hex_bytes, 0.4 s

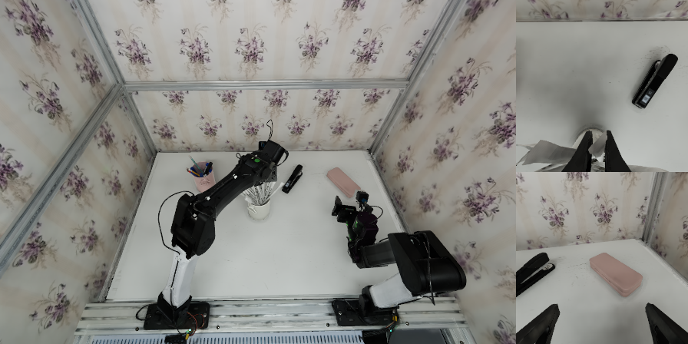R 356 759 497, 12 17 98, 99 4 -12, 84. L 21 704 587, 5 79 61, 100 -4 -2, 11. Camera 877, 0 76 65, 100 0 0

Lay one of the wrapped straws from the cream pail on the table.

8008008008008008000017FE7FB7FB7F680280EF7C
